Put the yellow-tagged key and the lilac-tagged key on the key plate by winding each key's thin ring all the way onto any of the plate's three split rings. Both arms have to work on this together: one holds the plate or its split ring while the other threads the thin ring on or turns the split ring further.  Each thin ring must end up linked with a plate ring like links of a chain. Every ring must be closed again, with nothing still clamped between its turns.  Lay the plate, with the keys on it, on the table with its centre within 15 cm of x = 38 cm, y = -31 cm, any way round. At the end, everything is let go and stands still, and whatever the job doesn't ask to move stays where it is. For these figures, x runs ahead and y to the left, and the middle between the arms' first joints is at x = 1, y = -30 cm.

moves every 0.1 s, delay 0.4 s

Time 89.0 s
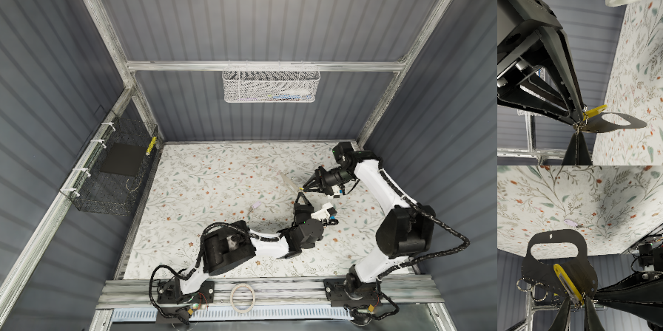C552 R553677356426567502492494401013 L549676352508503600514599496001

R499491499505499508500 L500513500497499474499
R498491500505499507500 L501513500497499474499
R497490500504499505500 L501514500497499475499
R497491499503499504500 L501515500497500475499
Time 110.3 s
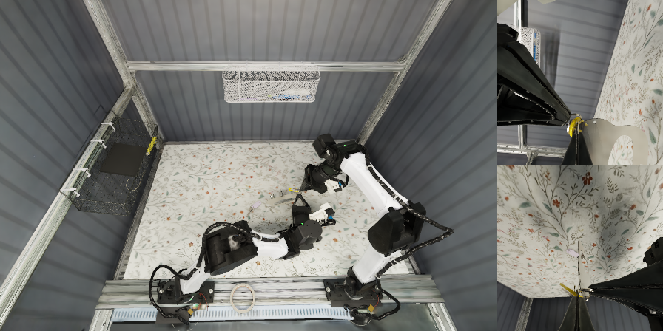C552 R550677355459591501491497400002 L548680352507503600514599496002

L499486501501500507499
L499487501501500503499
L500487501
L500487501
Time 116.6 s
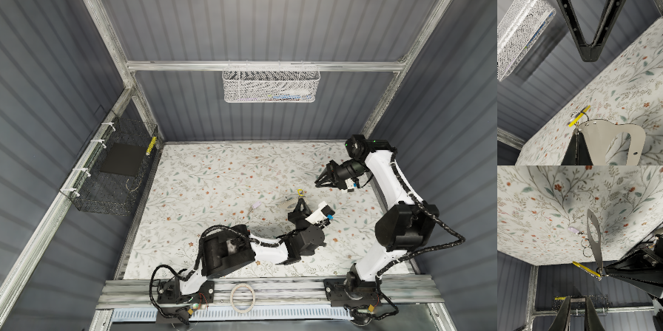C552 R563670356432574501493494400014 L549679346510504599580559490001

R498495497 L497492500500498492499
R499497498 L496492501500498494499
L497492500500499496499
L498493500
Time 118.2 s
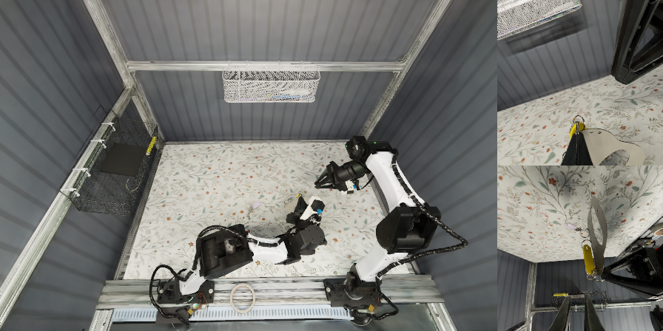C552 R562669355430572500493494400014 L548676346509503600595531491001

hold
hold
hold
hold
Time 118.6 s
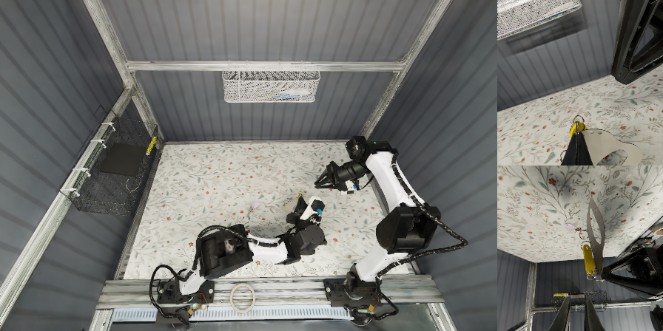C552 R562669355430572500493493400014 L548676346509503600595531491001

hold
hold
hold
R501501500513486500500 L485498501500499495499
R501501500526473500500 L470496502500498491499
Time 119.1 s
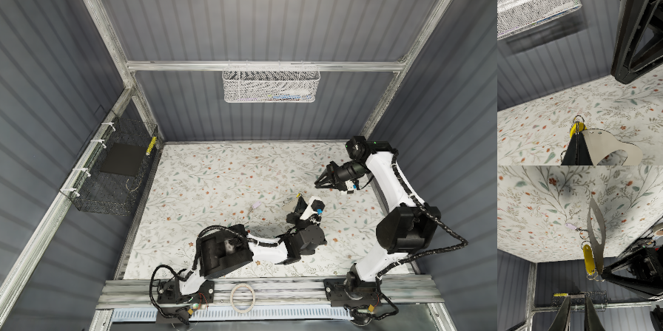C552 R562669355430572501493494400014 L548676346509503600594531491001

R500500500530469500500 L464495502499498489499
R500500500535463500500 L458491504499497485499
R500501500540458500500 L457490504500498483499
R501500500537461500500 L462496503499499485499
R501500500539459500500 L462497503499499485499
R501500500541457500500 L461497503499499484499
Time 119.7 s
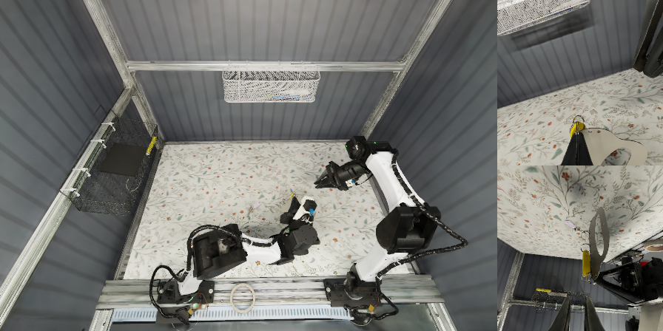C552 R562669355430571500516517403014 L539675347506503600596526493001

R501501501538460500500 L464499502499499486499
R501501501540458500500 L461498502499499485499
R501500501542456500500 L460499502499499484499
R500501501538460500500 L463501502499500486499
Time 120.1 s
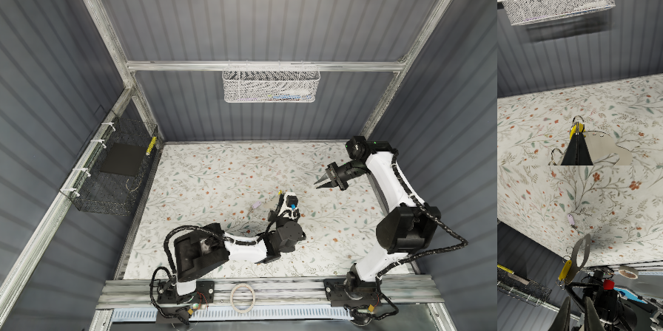C552 R562669355430572500546545423014 L528672348505503600599514495001

R500501501539458500500 L462500502498499486499
R501500501542456500500 L462502502498500486499
R501500501538460500500 L465505501498500489499
R501500502540458500500 L463506502498500489499
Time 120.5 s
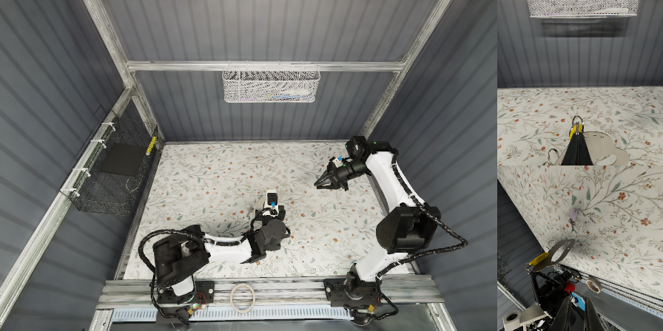C552 R563670354430572500569567474014 L513669349502503600600497498001

R500500502542456500500 L463506502497500488499
R500500502538460500500 L466507501497500490499
R500499502540459501500 L464506501497500488499
R500499502542456501500 L463508501497500488499
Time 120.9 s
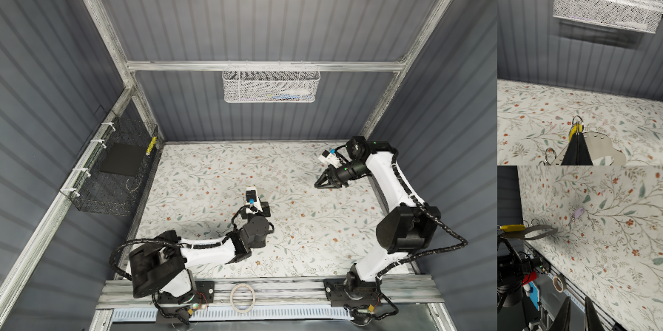C552 R563670354431572500571568519014 L502667350500503600599484500001

R500499502538460501500 L467511501497500491499
R500499502540458501500 L466510501497501490499
R500499502542456501500 L466511501496501489499
R500499502538460500500 L468512501496501490499
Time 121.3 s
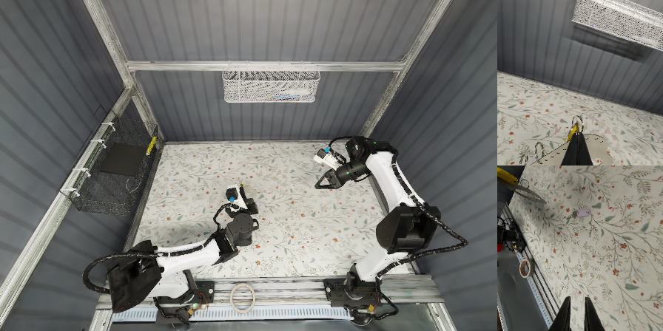C552 R563670354431573500550548572014 L488664352498503600595468503001

R489507503527467497500 L469511501496501489499
R478515503516474493500 L468514501495502489499
R474517504510480492500 L471515501495502491499
R473520506507483490500 L470514501495503490499
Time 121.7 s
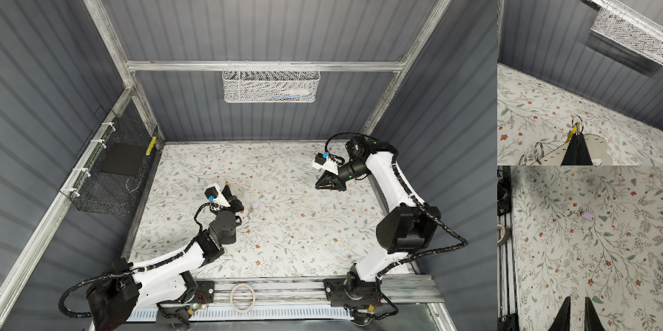C552 R563670355431573500521521596014 L477662352495503600590457506001

R474521508506485489500 L471515502495503489499
R476518509506487490500 L474516502495503490499
R473521508506487489500 L489517501495505493499
R472523508506486488500 L503519501494506497499
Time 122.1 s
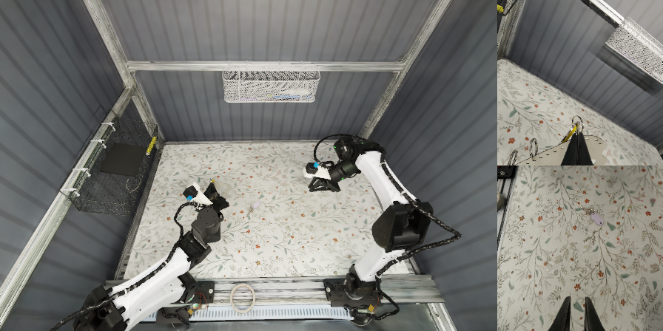C552 R556674354437577493495505600014 L464660353492503600583445508001

R476519508506489490500 L508518501495505499499
R474521508506488490500 L506517501495504500499
R473522508507488489500 L504514501497503500499
R476518509506489490500 L504513500497502500499
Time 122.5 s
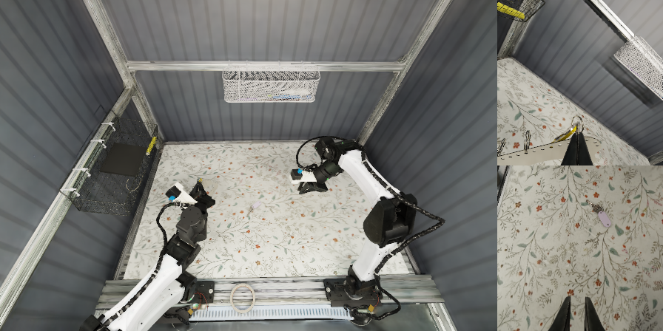C552 R546682355448584487479502598014 L454658353492503600577436508001

R473521508507488490500 L502511500
R472523508507488489500 L500506500
R477519508507490491500 L500502500
R472521507507488490500
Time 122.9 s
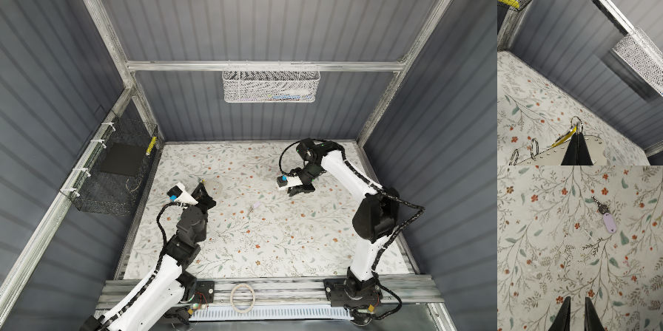C552 R537688356459590484465501594014 L456661353495506600577437508001

R472522508508487490500
R475519508508489491500
R474523505508487490500
R472524506509486490500
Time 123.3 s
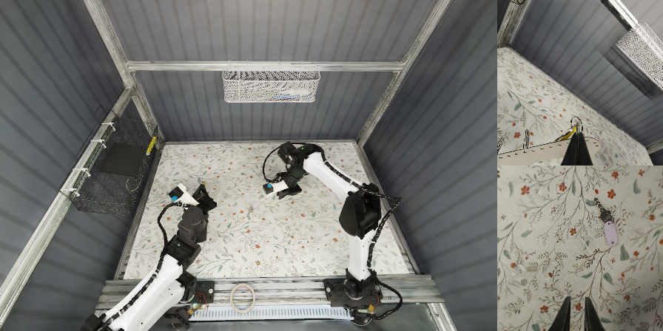C552 R529694357469594484456500590014 L456663353495508600577437509001

R475520508508488492500
R473523506508487491500
R475522505508487491500
R476521506508488491500
